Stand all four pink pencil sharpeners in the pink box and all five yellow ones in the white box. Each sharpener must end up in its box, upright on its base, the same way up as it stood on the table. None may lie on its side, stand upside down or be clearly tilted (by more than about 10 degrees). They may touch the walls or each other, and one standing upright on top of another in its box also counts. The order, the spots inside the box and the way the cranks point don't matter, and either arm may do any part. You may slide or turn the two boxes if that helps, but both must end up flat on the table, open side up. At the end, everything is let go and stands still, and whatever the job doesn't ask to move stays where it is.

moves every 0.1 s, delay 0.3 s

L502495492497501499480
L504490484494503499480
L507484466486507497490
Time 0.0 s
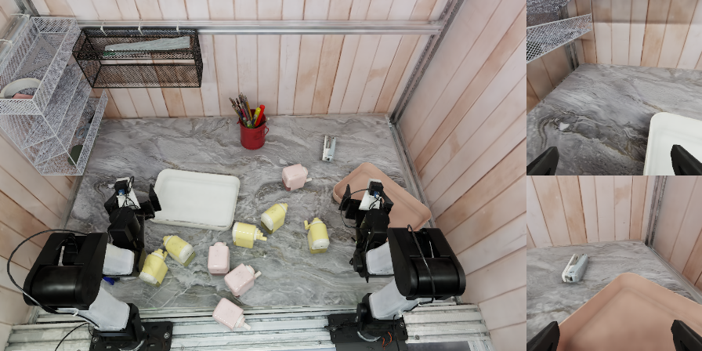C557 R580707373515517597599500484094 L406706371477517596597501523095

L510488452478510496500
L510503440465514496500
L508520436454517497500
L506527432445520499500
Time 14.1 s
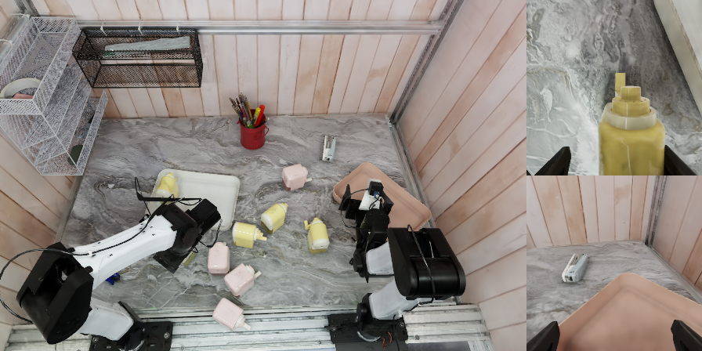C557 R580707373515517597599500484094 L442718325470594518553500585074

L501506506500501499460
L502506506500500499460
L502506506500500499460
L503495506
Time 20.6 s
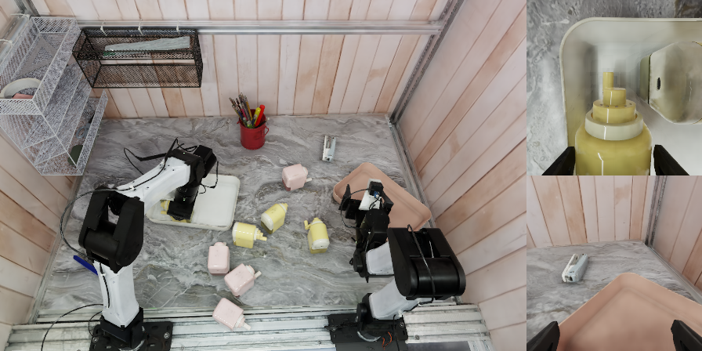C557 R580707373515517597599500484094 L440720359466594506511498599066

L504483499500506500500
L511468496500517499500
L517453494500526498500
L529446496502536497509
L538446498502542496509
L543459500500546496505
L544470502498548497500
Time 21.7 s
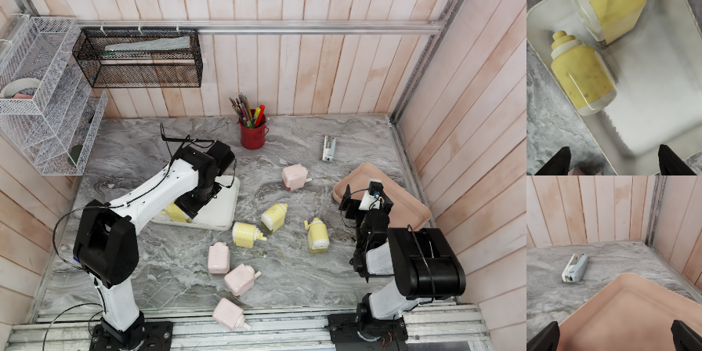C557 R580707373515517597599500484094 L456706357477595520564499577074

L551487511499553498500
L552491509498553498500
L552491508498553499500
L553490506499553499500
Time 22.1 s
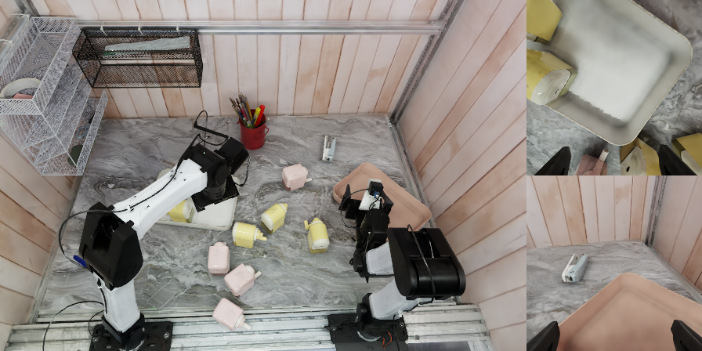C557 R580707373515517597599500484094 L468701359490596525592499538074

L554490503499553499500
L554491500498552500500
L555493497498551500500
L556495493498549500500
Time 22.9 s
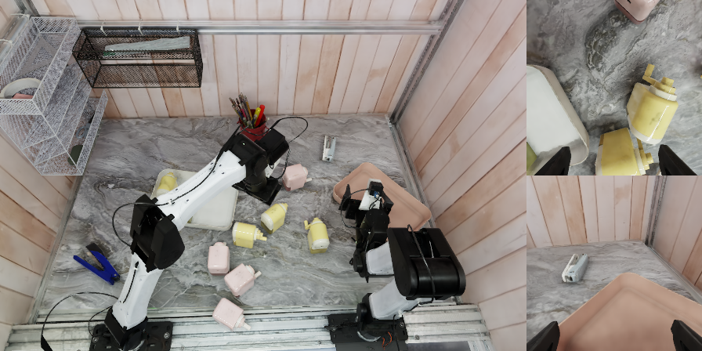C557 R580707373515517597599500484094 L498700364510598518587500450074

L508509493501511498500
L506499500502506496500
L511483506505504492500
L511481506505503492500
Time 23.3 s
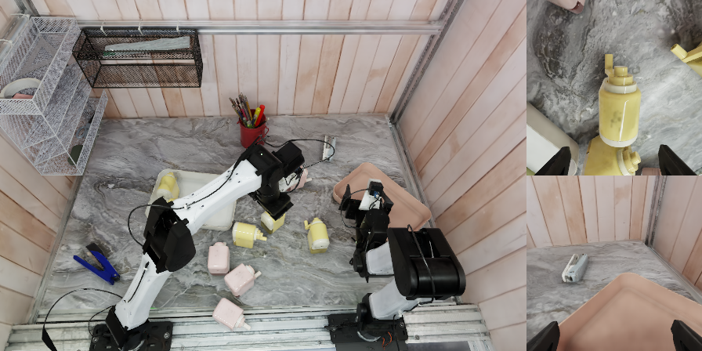C557 R580707373515517597599500484094 L507707356509599509567501426074

L510481505504503493500
L508482504504503493500
L507482504503502494500
L506484504503501494500
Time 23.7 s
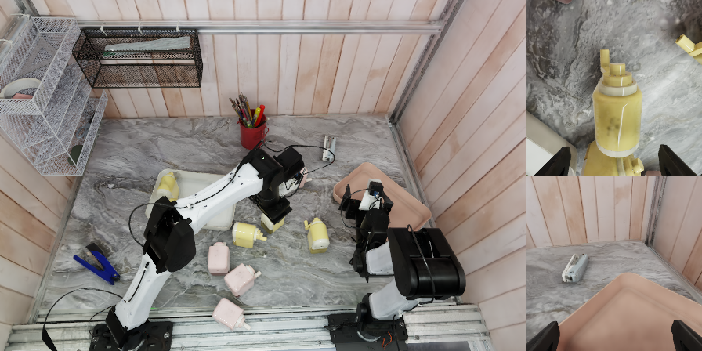C557 R580707373515517597599500484094 L507709356509599509566501425074

L504489503502501497500
L502496502
L501500502
L499502501
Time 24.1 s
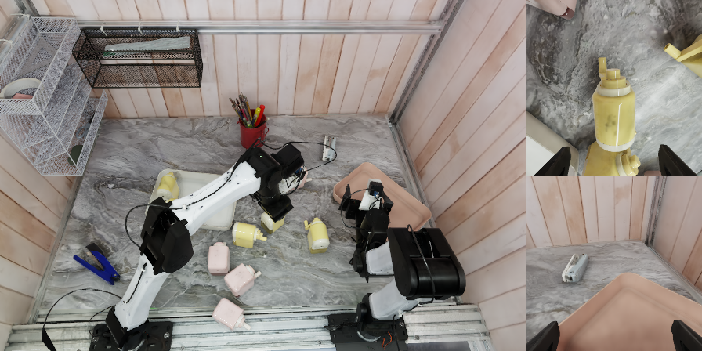C557 R580707373515517597599500484094 L509705356514598511564500423074

L499502501
L499502500
L499503500
L498504500
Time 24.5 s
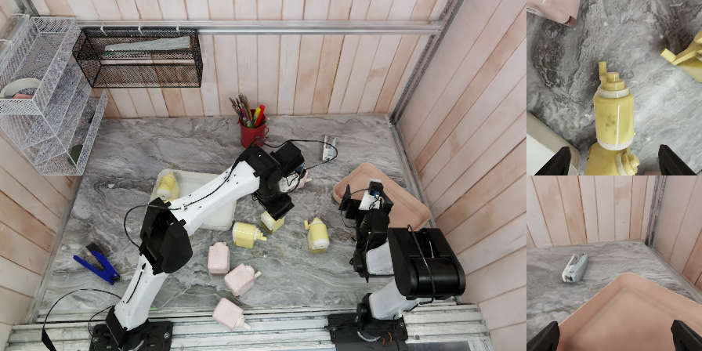C557 R580707373515517597599500484094 L509704357515598512564500423074

L498504500
L499504499
L499504499
L499503500
L499503500
L500503500
L500503500
L500503500
L500503501
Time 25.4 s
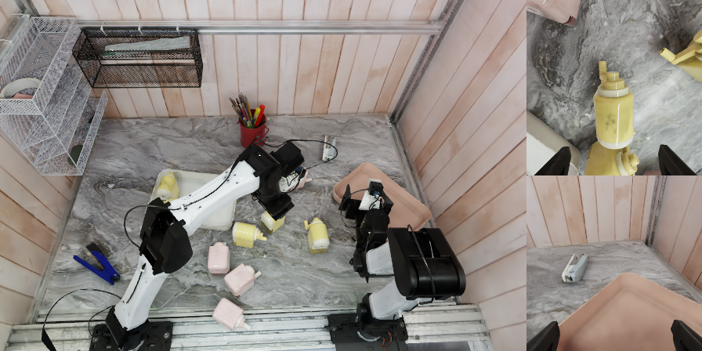C557 R580707373515517597599500484094 L509704357515598512564500423074

L500511500
L500518501500499500500
L500529500500498500500
L500533500500497500500
L503530503501497498500
L506526506502496497500
L506522506502497497500
L505520504502497498500
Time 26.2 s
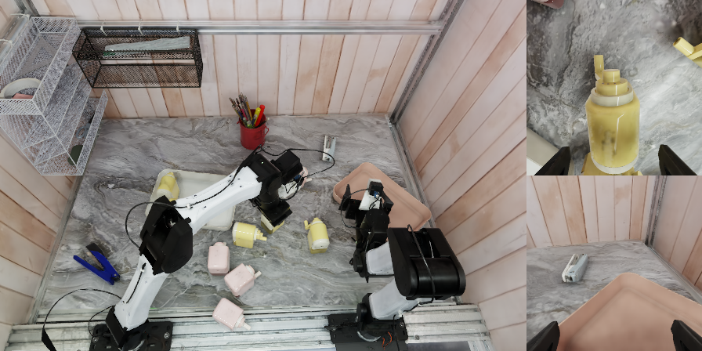C557 R580707373515517597599500484094 L508713356512599509564499423074

L503516502
L501512501
L500509501
L499509499
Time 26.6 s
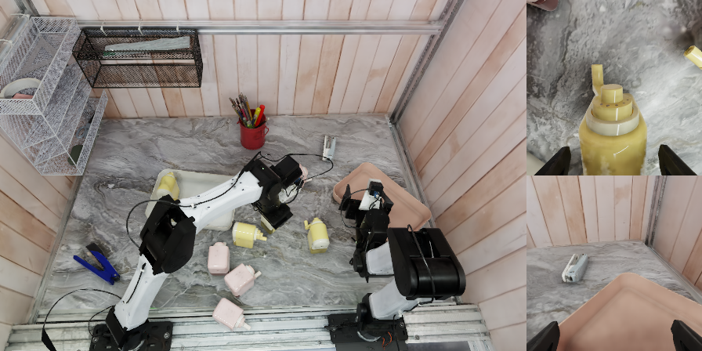C557 R580707373515517597599500484094 L509718357515598511565499424074

L498508499
L498505499
L499502500
L500500500
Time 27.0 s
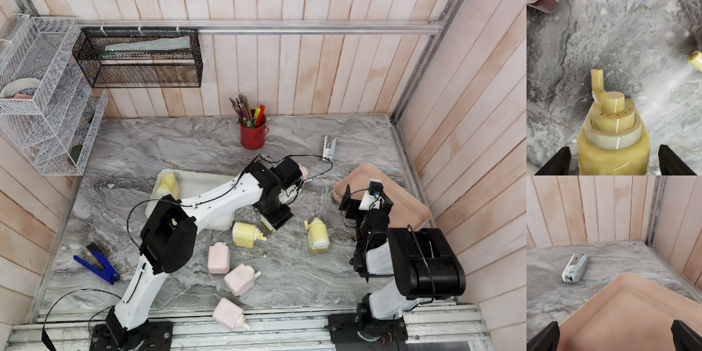C557 R580707373515517597599500484094 L510720357515598512566499425074

hold
hold
L500499500500501500460
L500499500500501500460
L500499499500501500460
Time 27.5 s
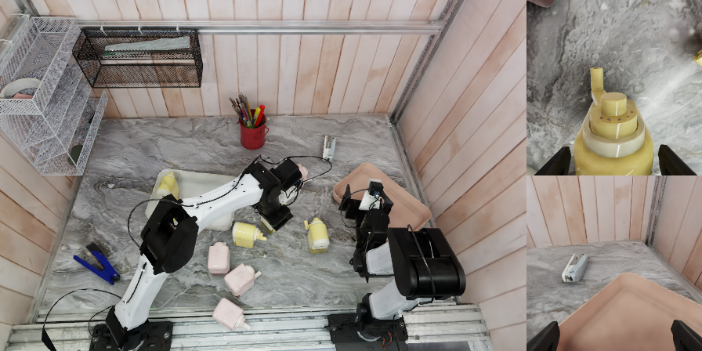C557 R580707373515517597599500484094 L510721357515598512566499425074

L500499500500501500460
L500499500500501500460
L500499500500501500460
L497488501500500500490
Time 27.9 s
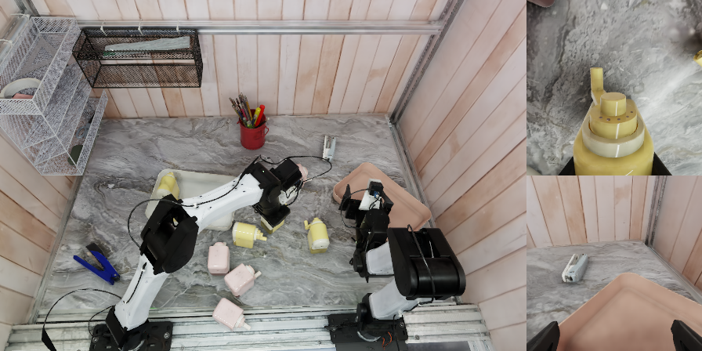C557 R580707373515517597599500484094 L510721357515598512566499425047

L495478503
L482459509500494500490
L472441516501488498490
L454436525502480498490
L439433531503474497490
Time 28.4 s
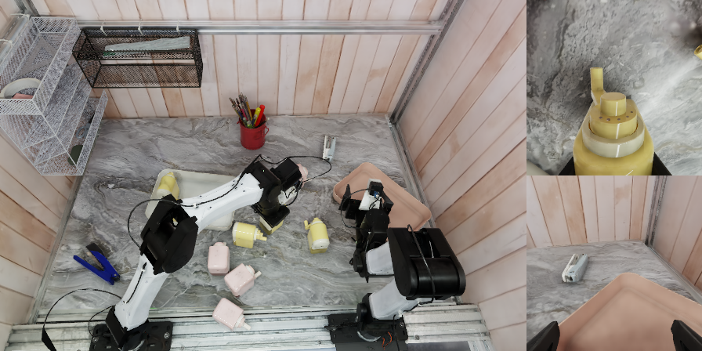C557 R580707373515517597599500484094 L509720356513599510567499425047

L431436532504470497490
L431441531504469497490
L432450529504468497490
L431458527504468497490
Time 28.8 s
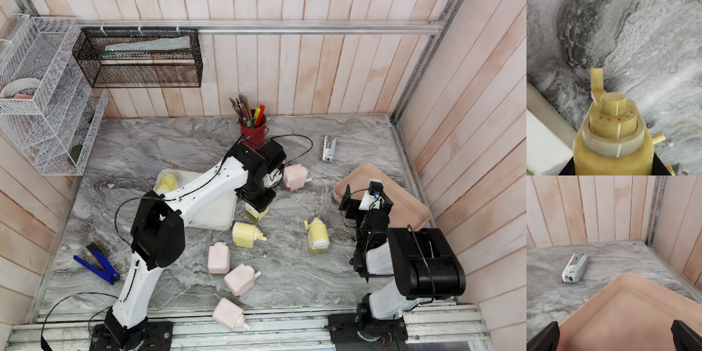C557 R580707373515517597599500484094 L495709363509599510579499439047

L429463524505469497490
L427465523505470497490
L432471517505475498490
L438479512505480499490
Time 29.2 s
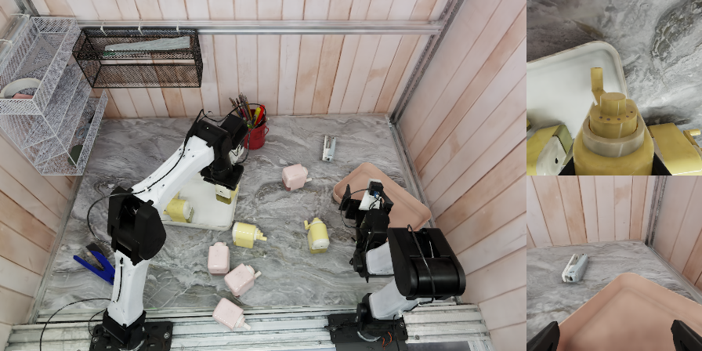C557 R580707373515517597599500484094 L472701373505599513594499467047

L455488504504486499490
L470492500505491499490
L486488501506495498490
L494483503507497498490
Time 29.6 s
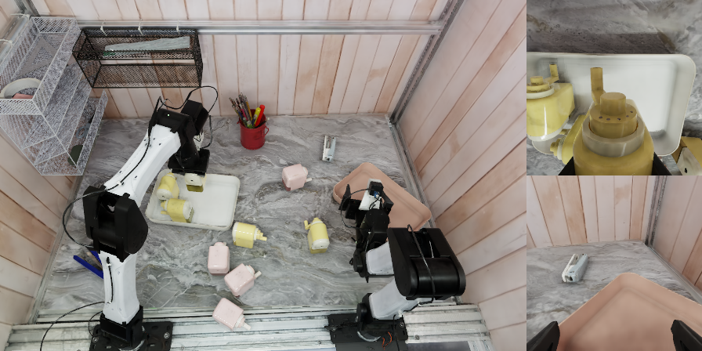C557 R580707373515517597599500484094 L450698378501599514600500493047

L499479505508498497490
L498478504508498497490
L498479503507498498490
L498479502507498498490
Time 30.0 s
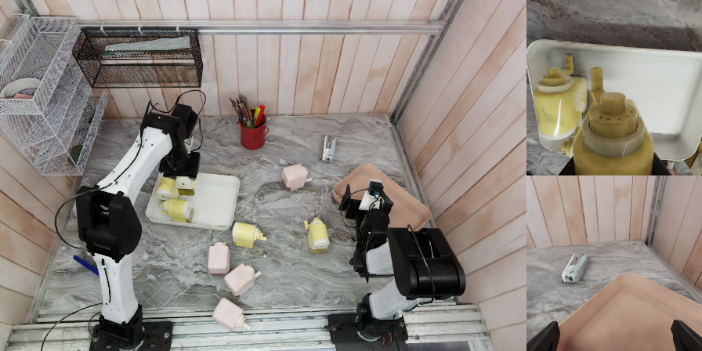C557 R580707373515517597599500484094 L445701377500599512600501497047

L498481501506498498490
L498488501504499499490
L498497501
L499504501
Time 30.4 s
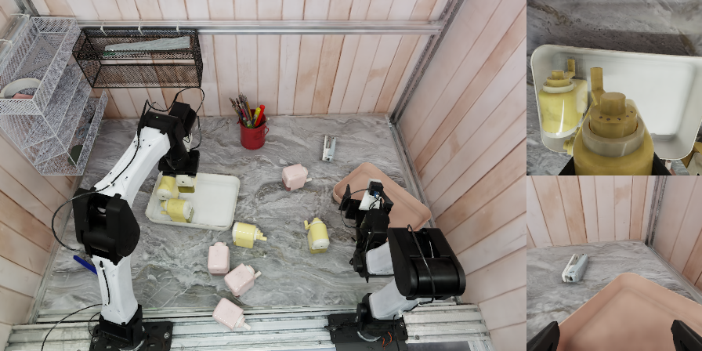C557 R580707373515517597599500484094 L445698378501599516600499497047

L500505501
L500505500
L500505500
L500504500
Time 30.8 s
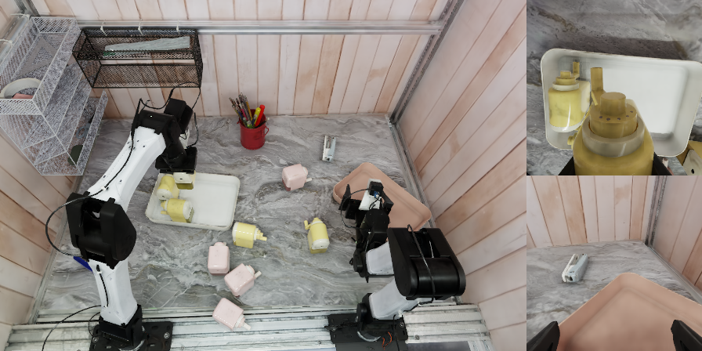C557 R580707373515517597599500484094 L444694378502598520600499498047

L500503501
L500503501
L500503501
L501502501
L500502501
L501502501
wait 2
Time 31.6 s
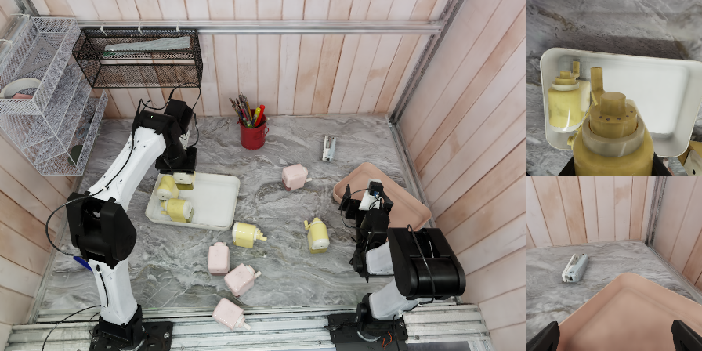C557 R580707373515517597599500484094 L444695378501598519600499498047

hold
L501498500
L501498500
L504505501
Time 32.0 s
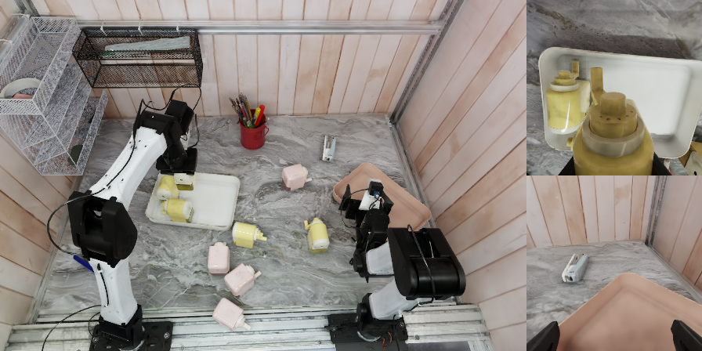C557 R580707373515517597599500484094 L444696378501598518600499498047

L507512501
L518524502
L528536500499499499490
L534541503
L534541508
L518537509
L505534507501497499490
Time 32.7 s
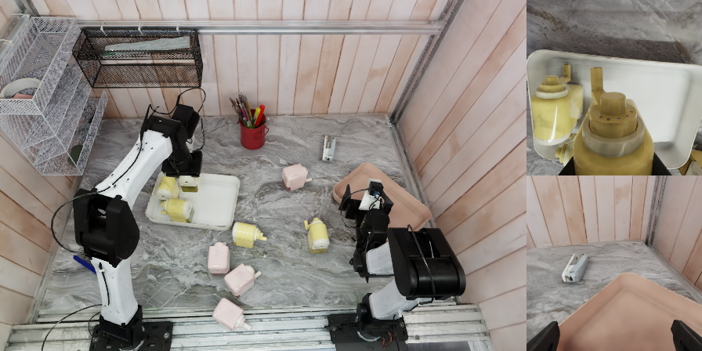C557 R580707373515517597599500484094 L448702379501598519600499498047

L488528499
L477524495
L472517493
L469509492
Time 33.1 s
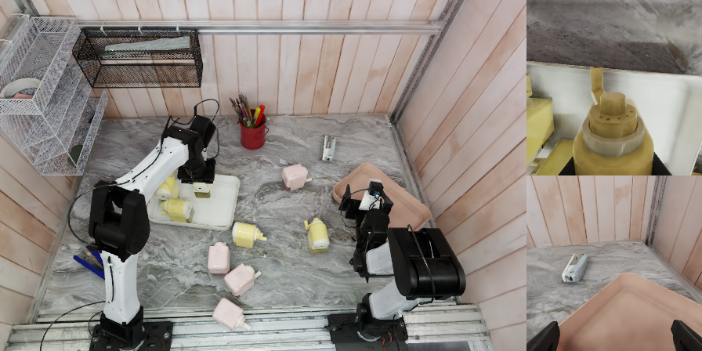C557 R580707373515517597599500484094 L454713381502598518600499498047

L478499495504501499490
L484501493503502500490
L490501493
L492501493
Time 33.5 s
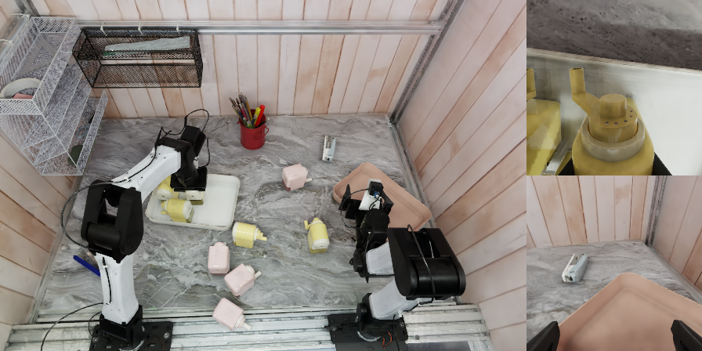C557 R580707373515517597599500484094 L447720379501598517600499502048

L493501494
L493501494
L493502494
L493501494
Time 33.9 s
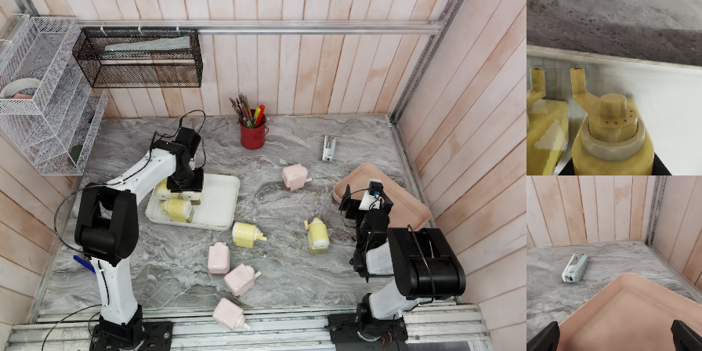C557 R580707373515517597599500484094 L445720378502598520600498501048

L494501494
L495502495
L497502495
L498502496
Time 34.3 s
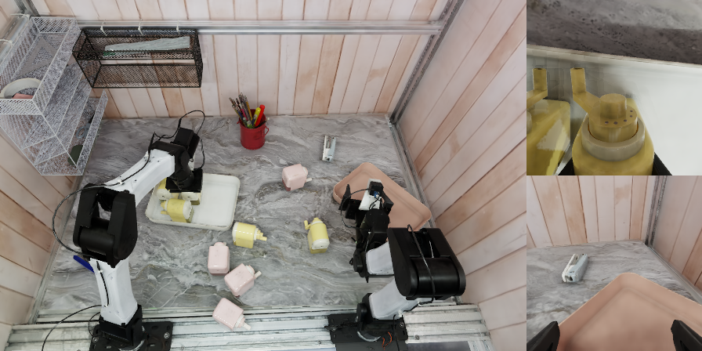C557 R580707373515517597599500484094 L445720378502598521600498500048

L499501496
L499501497
L499501498
L499501498
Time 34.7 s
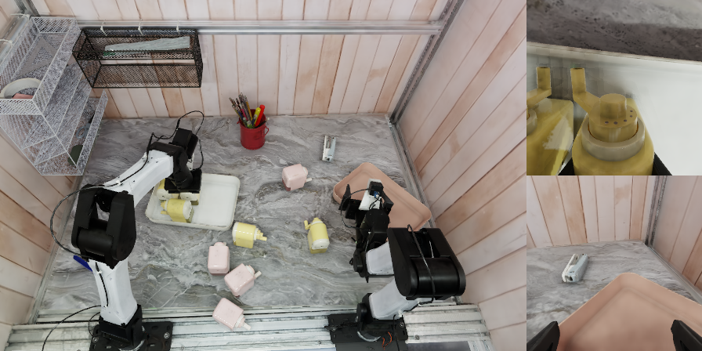C557 R580707373515517597599500484094 L444720378502598521600498500048

R497493496498499500481 L499501498499500500520
R494486492496498501481 L499501498499500500520
R486476477490496502490 L499501498499500500518
R479476464483494502500 L503498502
R474488451473492503500 L505497506
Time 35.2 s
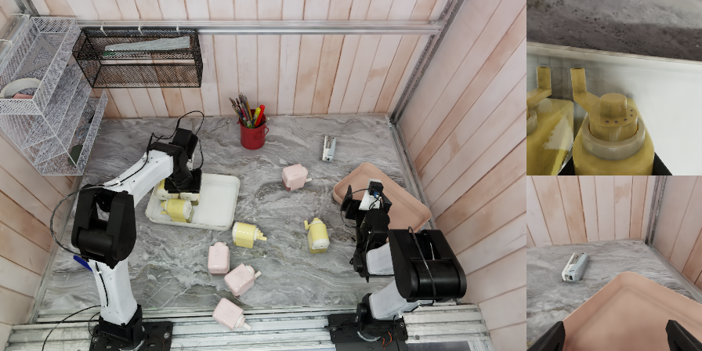C557 R580706373515518597599500484080 L443721377501598520600499500057

R474508444462491503500 L505497506
R474529435452491501500 L504487504
R471536425447490500500 L504477502
R467535418448490499500 L502456490502499499500
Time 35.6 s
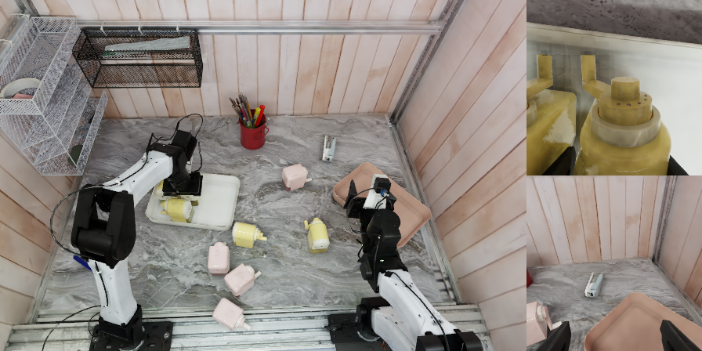C557 R574685364507514599600502492075 L442721376500599517600500500066

R467534415451491498500 L499438478502497498500
R471539426457494496500 L489432459503492498500
R480543441464500493500 L479437445502487499500
R487546468474505493500 L465459435499483499500
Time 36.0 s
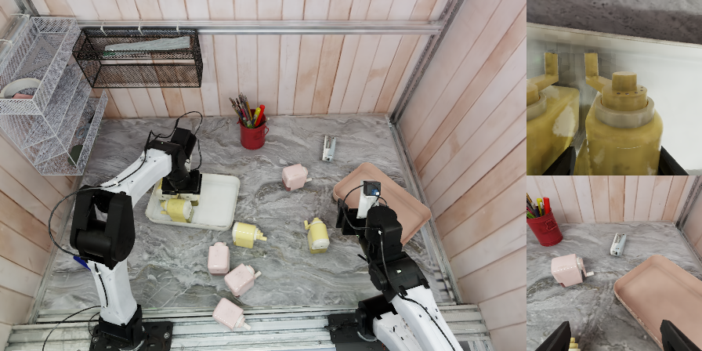C557 R561686349491547588600503508075 L442716375500598517600500501066

R488541489484508494500 L454480432496480500500
R493529502493509498500 L444496434494478501500
R496524507498508499500 L442500439496478501500
R499513506501505501500 L448499444498482500500
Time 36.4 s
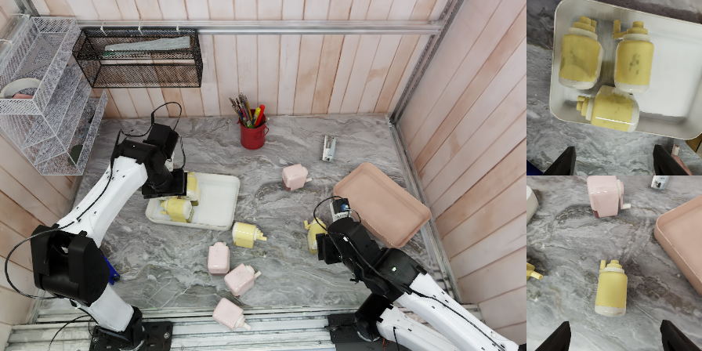C557 R548697332485575565598502520075 L436696359501597523599497510066

R500504505503504501500 L453498448498485500500
R501498504503503501500 L467497461498491500500
R502499503503503500500 L478498470498496500500
R504500501502502499500 L491501483
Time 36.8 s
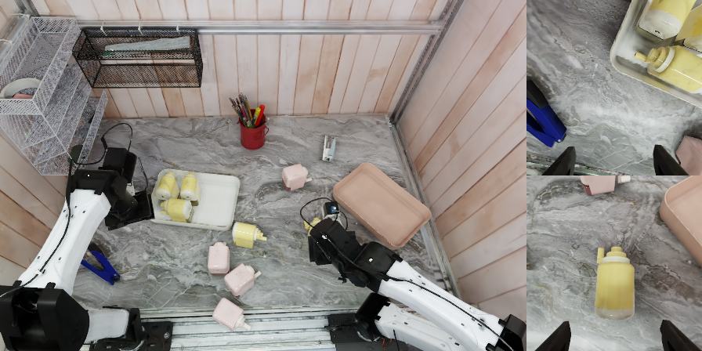C557 R546706333491580559599500514075 L419695340496598520595498531066

R504501501 L498503490497502499500
R504501500 L502503495498502498500
R503501500 L503503497498502498500
L503503498
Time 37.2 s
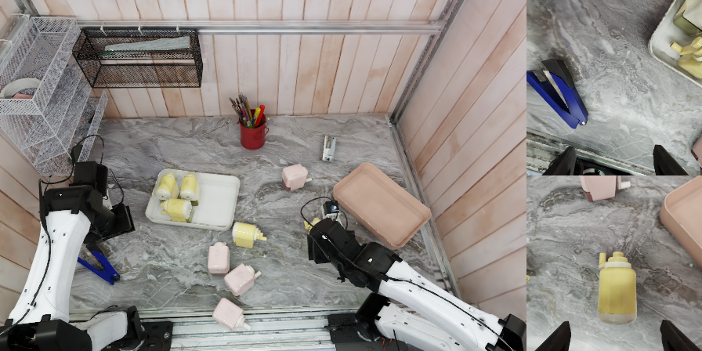C557 R545705334491578561599501513075 L409693329492598520591499541066

L503503498
L502503499
L502502499
hold
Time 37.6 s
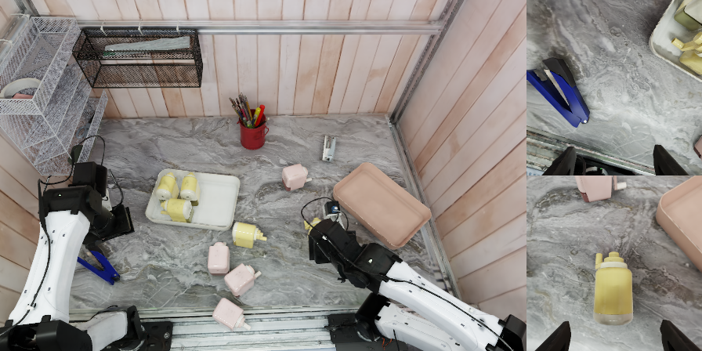C557 R546705334492578562599500512075 L409693329492598519592500539066

hold
hold
hold
R496505506
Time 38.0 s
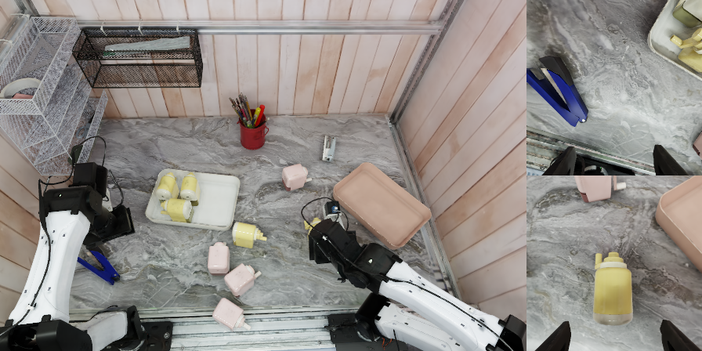C557 R546705334492578562599500512075 L409693328494598519592499539066

R493510512
R492523515
R493533516
R494534517
R493528521502498503500
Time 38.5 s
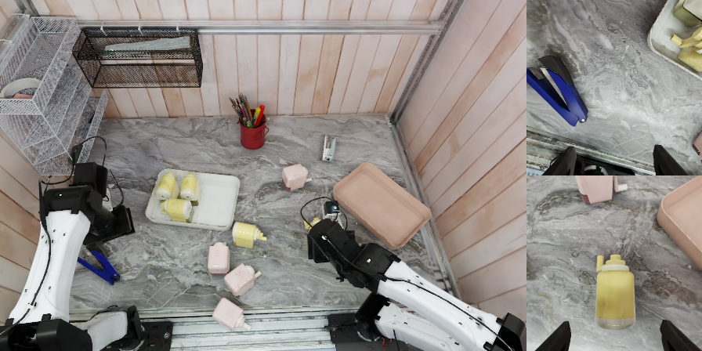C557 R546707335493578563599500511075 L409694328494598518592499539066

R491515522504498505500
R491510519504497504500
R491504513503497504460
R492501508502497503460
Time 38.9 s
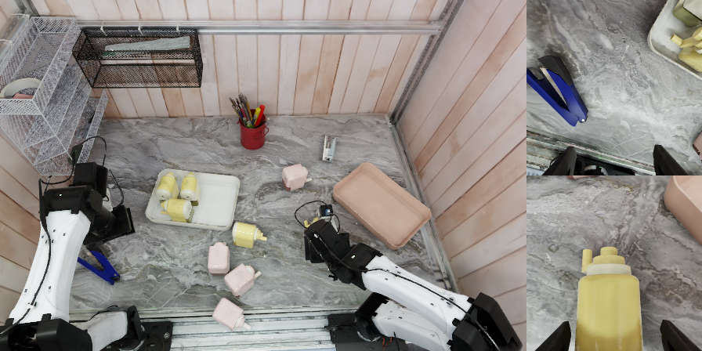C557 R547719338497580560600497509075 L409694328494598518592499539066

R494500505501497502460
R496500503501497501460
R497500503501498501460
R497500503500498501460
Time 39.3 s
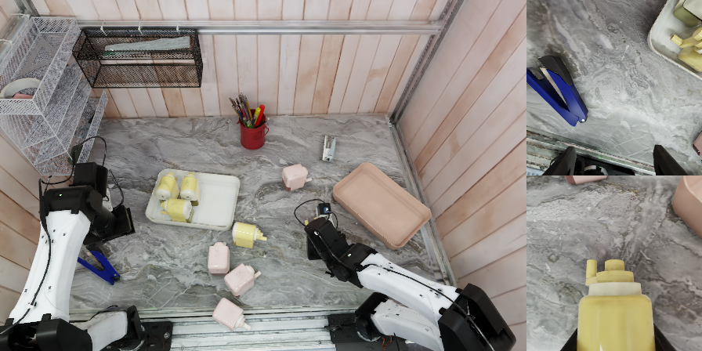C557 R545723342494579562600500510048 L409694328494598518592499539066

R496489505500496501490
R494479507500494501490
R486460513500487500490
R478442520502480501490
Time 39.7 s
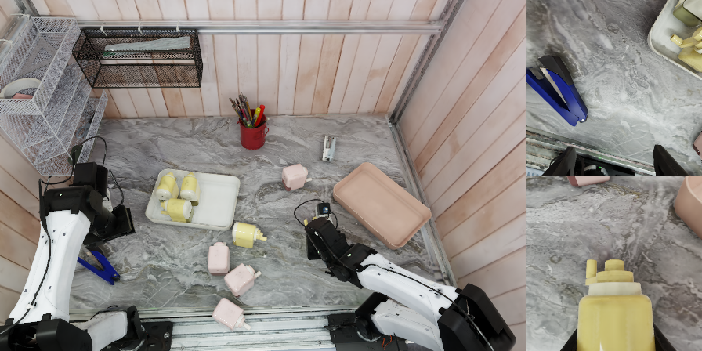C557 R545722342493578562599500511048 L409694328494598518592499539066

R464437528503472501490
R455445529502467500490
R446462527500462498490
R442471526499460498490
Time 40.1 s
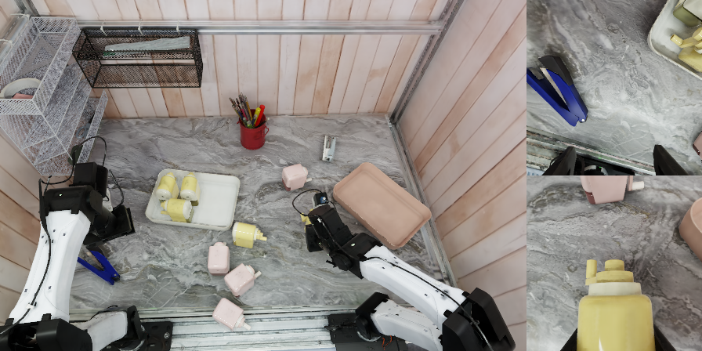C557 R541712347486578561598501521048 L409694328494598518592499539066

R440473526500458499490
R438470527502457500490
R436469527503457502490
R436471525503457502490
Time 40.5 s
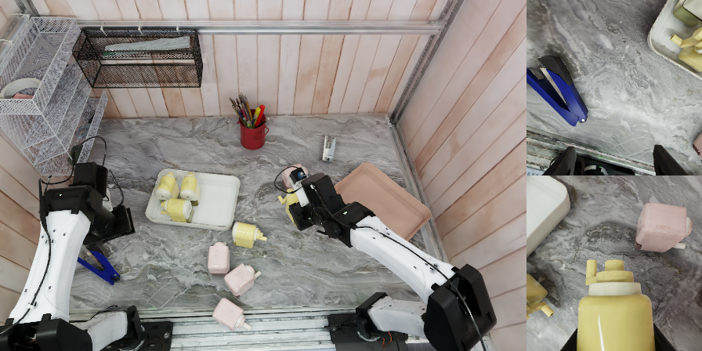C557 R526702357469579552585500552048 L409694328494598518592499539066

R436474524502457502490
R437477522501458502490
R435480521500459502490
R434482518499460502490
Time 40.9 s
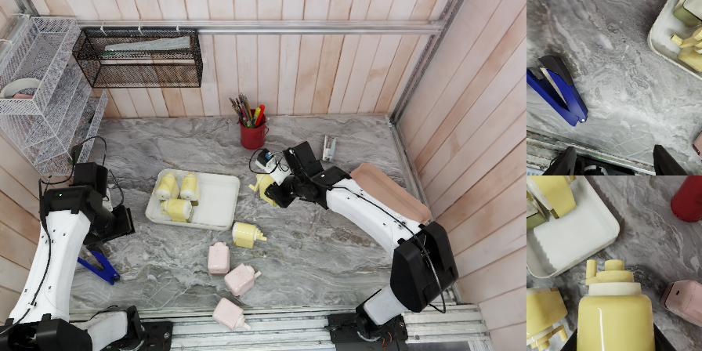C557 R507695369452579537559499580048 L409694328494598518592499539066

R436489513498466501490
R439496505497470501490
R453512492495479500490
R465524486494486500490
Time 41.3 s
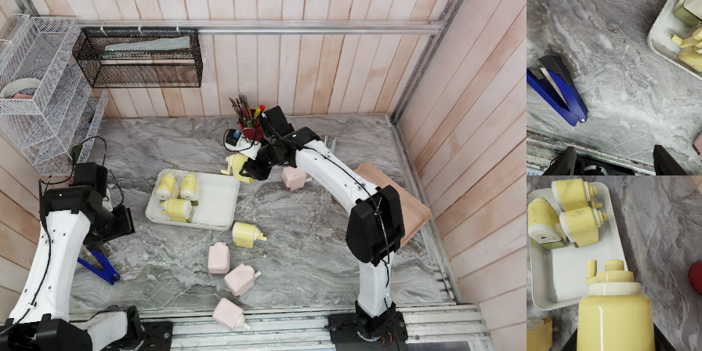C557 R486690384441578521528496596048 L409694328494598518592499539066

R482529482493492499490
R488524487495495501490
R492515492497496503490
R492504494498497504490
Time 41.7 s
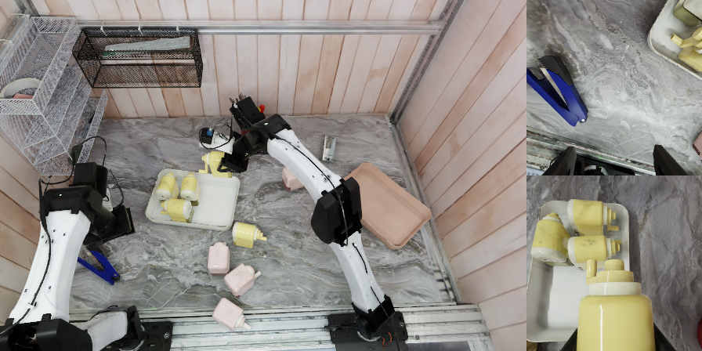C557 R471695386439579509510496599048 L409694328494598518592499539066

R491491497500497505490
R491488497501497506490
R492489496500497505490
R492489495500497505490
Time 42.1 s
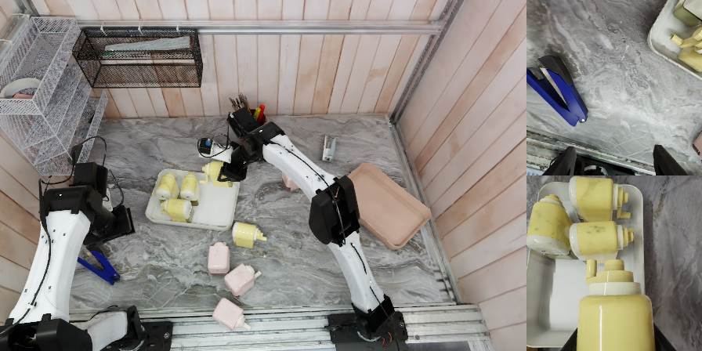C557 R471703384442581506509499600048 L409694328494598518592499539066

R494490495499497504490
R495491496500498503490
R496492497
R498493499
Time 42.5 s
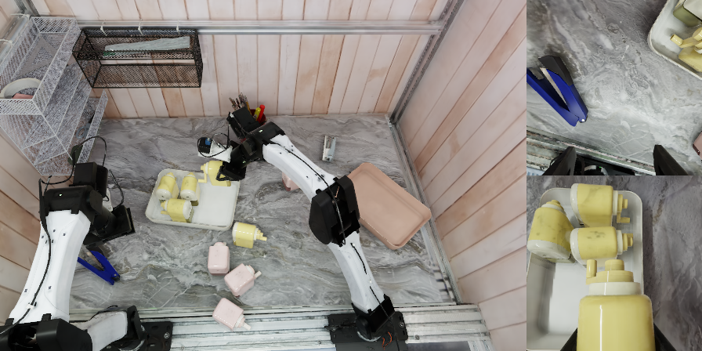C557 R470702384440580505508499600048 L409694328494598518592499539066

R499494500
R500494501
R501495501
R501496501
